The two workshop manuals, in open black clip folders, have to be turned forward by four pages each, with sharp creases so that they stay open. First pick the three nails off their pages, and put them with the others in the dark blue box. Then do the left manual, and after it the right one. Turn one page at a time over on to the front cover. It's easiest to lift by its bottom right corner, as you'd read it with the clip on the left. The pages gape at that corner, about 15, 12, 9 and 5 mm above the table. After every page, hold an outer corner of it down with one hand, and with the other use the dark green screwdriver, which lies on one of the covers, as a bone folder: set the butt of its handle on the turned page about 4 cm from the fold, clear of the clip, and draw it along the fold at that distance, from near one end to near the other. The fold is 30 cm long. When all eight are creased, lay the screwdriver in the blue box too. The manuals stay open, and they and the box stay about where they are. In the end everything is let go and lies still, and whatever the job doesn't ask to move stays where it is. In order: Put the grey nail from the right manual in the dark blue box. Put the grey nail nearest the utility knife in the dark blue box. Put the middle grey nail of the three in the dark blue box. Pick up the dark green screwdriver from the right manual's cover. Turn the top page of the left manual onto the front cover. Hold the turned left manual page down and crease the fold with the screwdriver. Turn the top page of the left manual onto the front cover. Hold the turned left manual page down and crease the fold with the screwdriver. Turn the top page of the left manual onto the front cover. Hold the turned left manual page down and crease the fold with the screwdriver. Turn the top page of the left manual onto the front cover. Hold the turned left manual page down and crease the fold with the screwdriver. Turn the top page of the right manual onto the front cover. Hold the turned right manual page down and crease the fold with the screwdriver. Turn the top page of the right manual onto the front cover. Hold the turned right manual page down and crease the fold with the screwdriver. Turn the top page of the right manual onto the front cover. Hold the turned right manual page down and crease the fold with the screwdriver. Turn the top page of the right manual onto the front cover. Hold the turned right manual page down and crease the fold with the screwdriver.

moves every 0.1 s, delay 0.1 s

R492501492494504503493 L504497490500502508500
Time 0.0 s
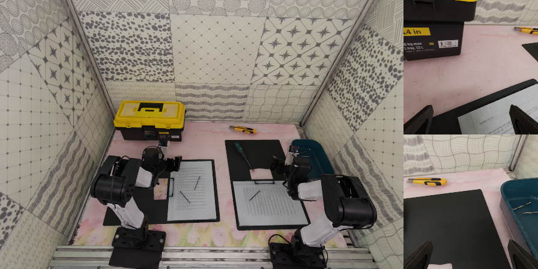C549 R606705389509542590599502489093 L472710394536546581593483468093

R484502483488507506493 L507494479500503515500
R478500476483511509489 L511491470501505522500
R481501474480515510492 L509491467501505525500
R485505473478518510489 L505498466498504528495
R487511469475519510493 L501504464496502530495
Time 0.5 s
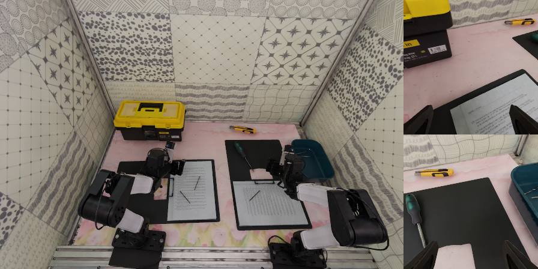C549 R595703383509556582598510482076 L478704386533549581592503460091

R487513465474519510489 L500506463496502531500
R487510464474519509492 L498505464496502531500
R486507464475519509489 L497503465497501531500
R486505464476519509492 L497500467498500531500
R486505464476519508489 L499495469500501531500
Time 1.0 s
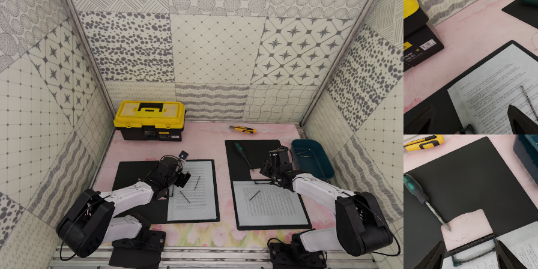C549 R586705373510579561592516464058 L483704371522560577581532452089

R486507463475519508492 L499491471501500530500
R485507463475518507489 L501491468502501529500
R484506463476517508492 L503491466502502527500
R489505470481514506500 L498494475502499521500
R488504470481513506493 L497496476501498521500
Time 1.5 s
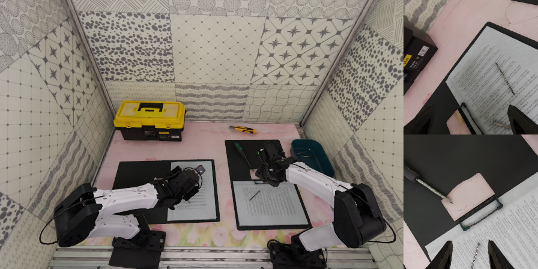C549 R578707362510593534581513443042 L491702356511564576559557443089

R485503470481513506493 L501496474502499521500
R486501476484510506500 L502494478502499517500
R484501475483511506492 L504493476503500517500
R484501473481512507493 L503492474503500519500
R486500477484510505500 L503492478503501517500
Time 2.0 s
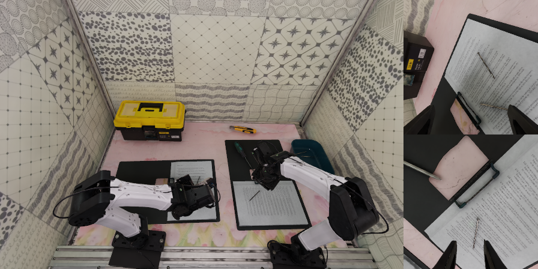C549 R572707355505598518574509433030 L497702346503566575542567439089

R487504477484509505494 L506492477504501517500
R487508477484509505494 L506493477505501518500
R489508480486508504500 L505493481505501516500
R492515486491505502500 L510494481506502513500
R495520490495503501500 L512494483508501511500
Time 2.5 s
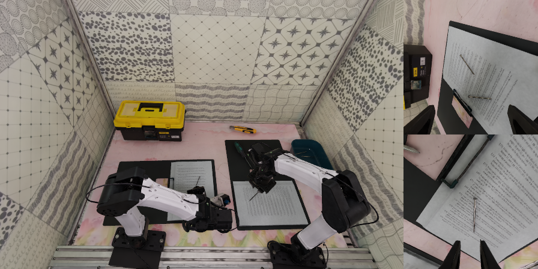C549 R567711350498600503567504426025 L505703335497566575527573437089

R498529492496502500500 L521495480509502511500
R499525493496501499500 L513495486508501509500
R499515496497501499500 L511494489508501508500
R499505498 L510492491509501508500
R500502497 L515493490509502508500
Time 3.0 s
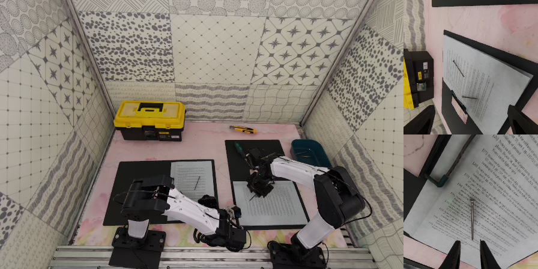C549 R566717349497600502566503425025 L515705327494562578519578440089

R501502494 L514494490508503508500
R502502494497500498500 L508493494508502508500
R502502494497500498500 L501491499507501507500
R503502494497500498500 L499494503507501507500
R503501495 L498495506506501506500
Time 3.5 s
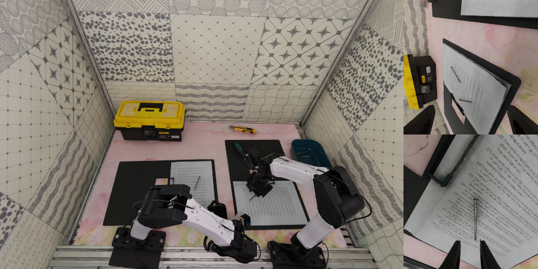C549 R566718348497600501566502425025 L522707323494559580515580442089

R502500497 L500497507506501506500
R501500498 L501498508506501505500
L503498508505501505500
L503499508505502505500
L503498508505502504500
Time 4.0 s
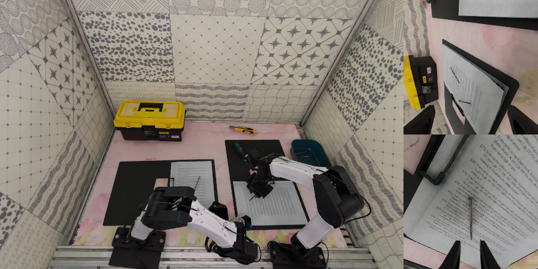C549 R566718347498600499566501425025 L523709323494558581514581443089

L501496508505501504500
L499494507505501504500
L498494507505501505500
L498493507505501505500
L498493507505501504500
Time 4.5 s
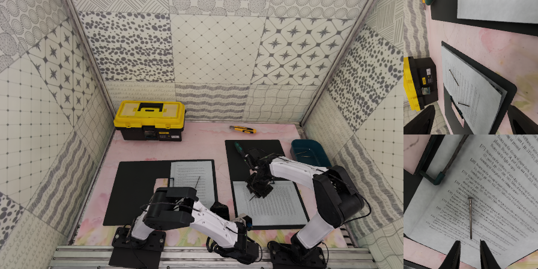C549 R566718347498600499566501425025 L524710324494558581514581443089

L497493506504501504500
L496495504503501504500
L496496502502500504500
L497498501
hold
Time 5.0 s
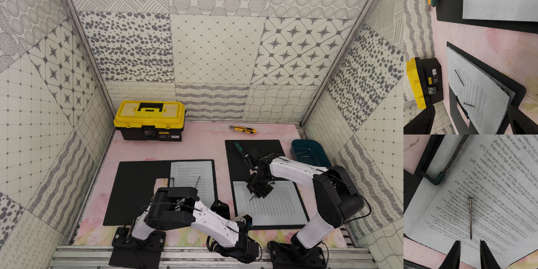C549 R566718347498600499566501425025 L524708325493554584510584447089

hold
hold
hold
hold
R504506504501501500495
R506511506501501500495
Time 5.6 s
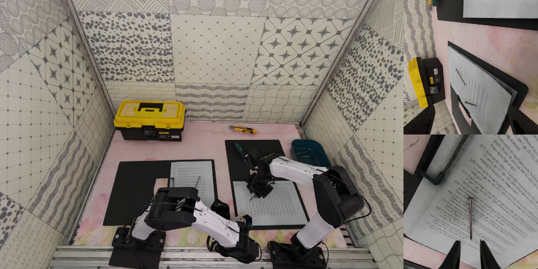C549 R566718347498600499566501425023 L523708325492554584509584447089

R508514507
R508512505
R507510505
R505510504
R505511504
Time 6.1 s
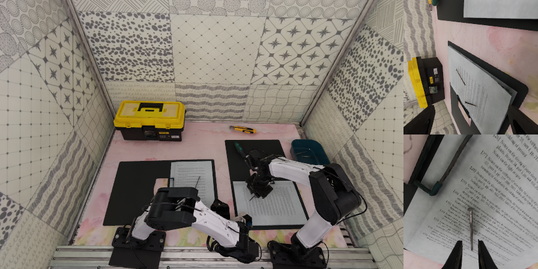C549 R568722349498600500565501424020 L523708325492554584510584447089

R505510503
R504509503
R504509502
R503509501
R504507501
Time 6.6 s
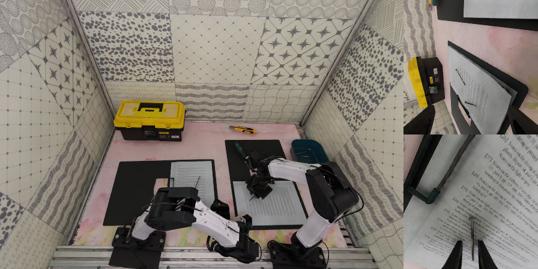C549 R568725349498600500565501424020 L523708325492554584510584447089

R504505501
R504505500500499500495
R504505500500499500495
R503505501500499500495
R503505501500499500495
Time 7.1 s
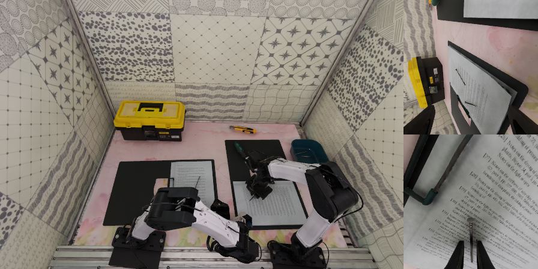C549 R568725349499600499565500424016 L523708325492554584510584447089

R503505501500499500495
R503505501500499500495
R503505501500500500495
R503505501500500500495
R502505500500500500495
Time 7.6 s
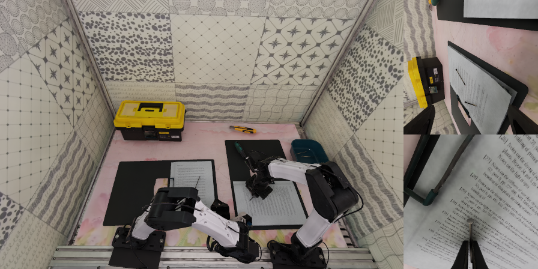C549 R568725349499600499566500424003 L523708325492554584510584447089

R502505500
R502505500
R502505500
R502505500
R502505500500500500508
R502505500
R502505501
R502505501
R502505500
R502505500
R502505500
R502505500
R502486501
R503468500
R511456506501498500500
R519448511502497501500
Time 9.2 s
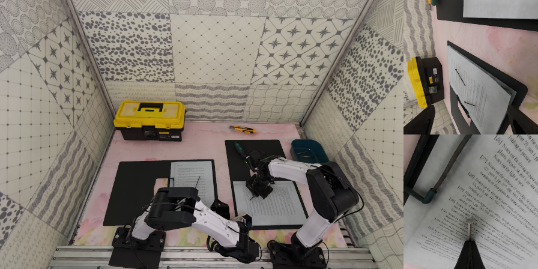C549 R570718351498600500565501424002 L523708325492554584510584447089

R532458513501494500500
R539471511499490499500
R540480509498488498500
R539482512499486499500
R538482515501485499500
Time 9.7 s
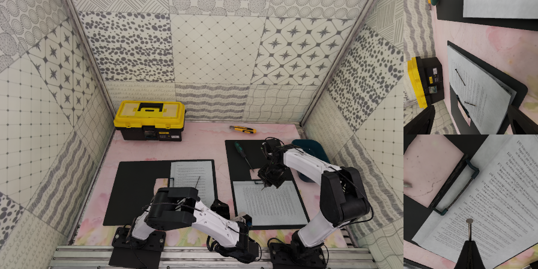C549 R583710356499600500569501428002 L523708325492554584510584447089

R539483517501485500500
R527488512500488500500
R527489512500487500500
R529488513500487500500
R536486517501487500500
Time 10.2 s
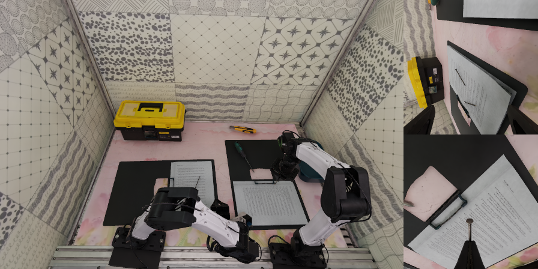C549 R596707361500600500577501436002 L523708325492554584510584447089

R527488514501490500500
R526488513501488500500
R528488513500488500500
R536486518501487500500
R528488514501490500500
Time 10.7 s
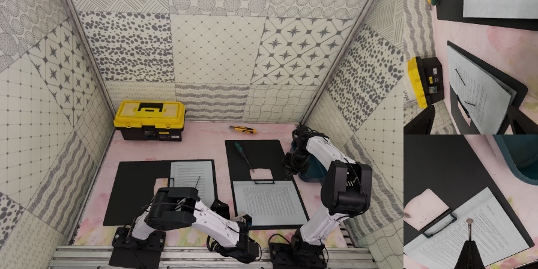C549 R612703369501600502583500444002 L523708325492554584510584447089

R527488512501489501500
R528488513500488501500
R536486518500488501500
R527489513501491501500
R525489511501490501500
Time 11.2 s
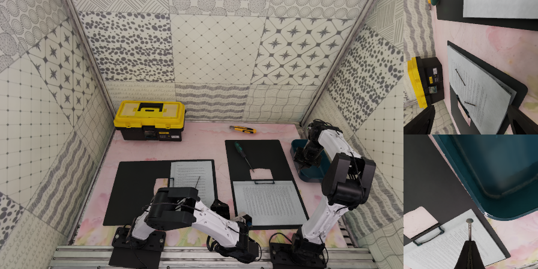C549 R624700375501600502587500451002 L523708325492554584510584447089

R526488510500489501500
R535486518501488501500
R527489513501491501500
R526490511500490502500
R526489510499489502500
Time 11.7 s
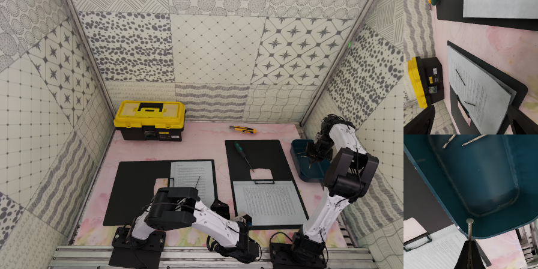C549 R636697380502600502592499461002 L523708325492554584510584447089

R534487516501488502500
R526490510501491502500
R524495508500490502500
R524500510499488502500
R521501511500489502500
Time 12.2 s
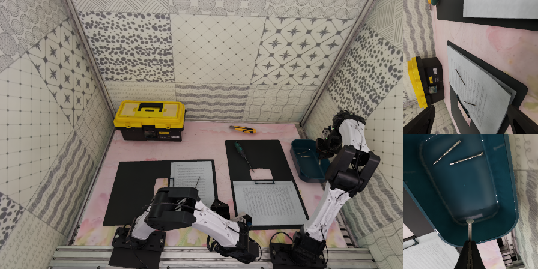C549 R648696385503600503595498470002 L523708325492554584510584447089

R517515507500493503500
R510525502500495503500
R504534504501497503500
R502540504502498502500
R502539506503499502500
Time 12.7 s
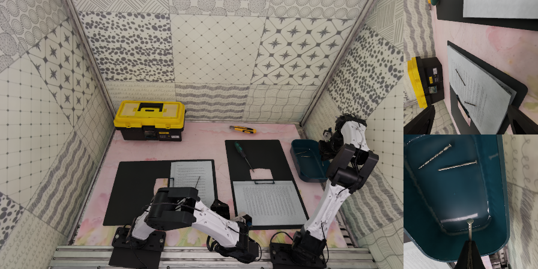C549 R652706385501600499597499475002 L523708325492554584510584447089

R503525508504499501500
R504518510505499500500
R503516509505499500500
R502517505503499501500
R501515505503499502500
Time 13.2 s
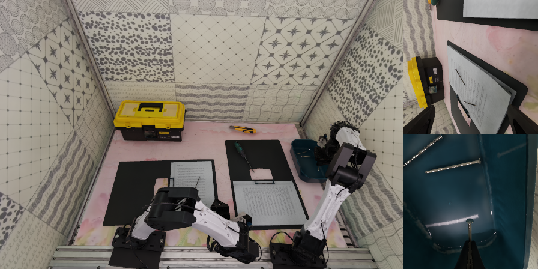C549 R653715386502600500597498476002 L523708325492554584510584447089

R501513505503499502500
R500513504502500502500
R500512503
R500512502
R499512502
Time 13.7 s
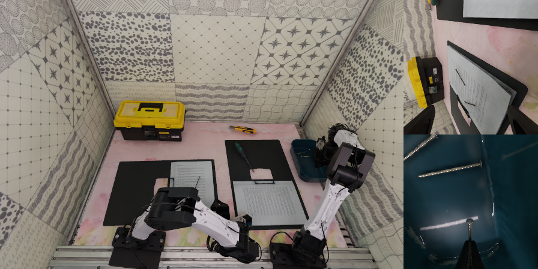C549 R653719387502600501597498476002 L523708325492554584510584447089

R499510502
R500507502
R499504502
R499503501
R499503501
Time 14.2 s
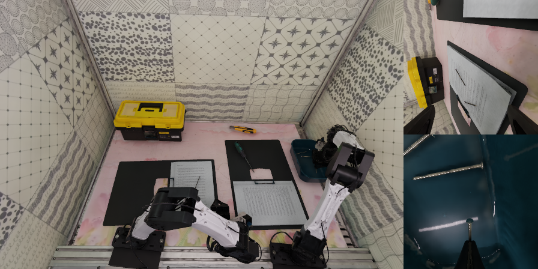C549 R653721387503600502597498476002 L523708325492554584510584447089

R499503501
R499503500
R498502500
R498501500
R498500501
hold
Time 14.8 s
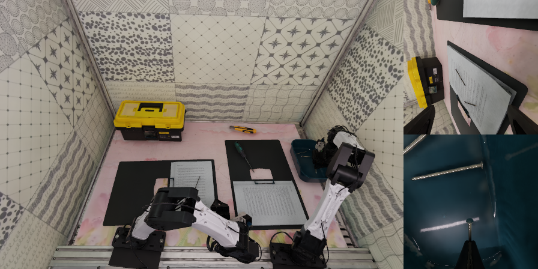C549 R653721387501600502597500475002 L523708325492554584510584447089

hold
hold
hold
R500500500500499500522
R500500500500500500522
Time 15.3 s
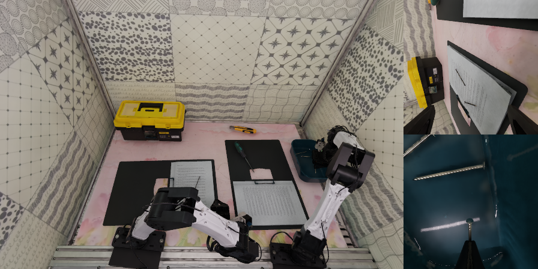C549 R653721387500600503597500476011 L523708325492554584510584447089

R500500500500500500514
hold
hold
hold
R500476500
R500453500
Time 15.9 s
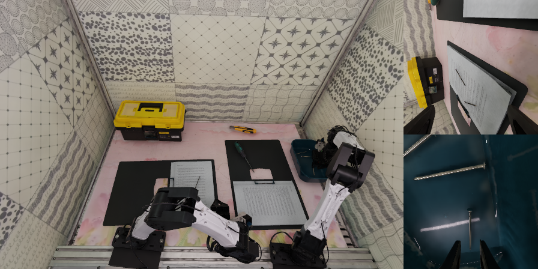C549 R653721387500600502597500476024 L523708325492554584510584447089

R501431501
R499420499
R484432491
R468448483497500502500
R454471479495501503500
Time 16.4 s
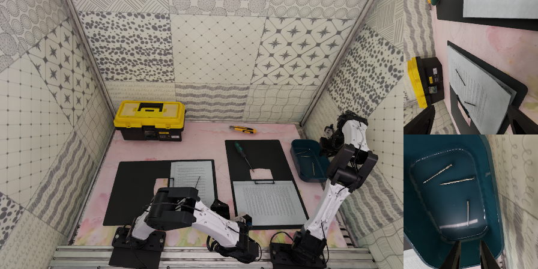C549 R654699389501600505597500476024 L523708325492554584510584447089

R448479483
R446484487
R464485493502502498500
R468486497504503497500
R467487498505504497500
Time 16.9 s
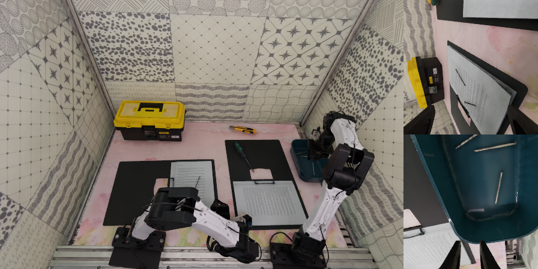C549 R634698383498600498597502477024 L523708325492554584510584447089

R460489495505504497500
R469486498505503497500
R469485500506503497500
R468487499506504497500
R461490494504504498500
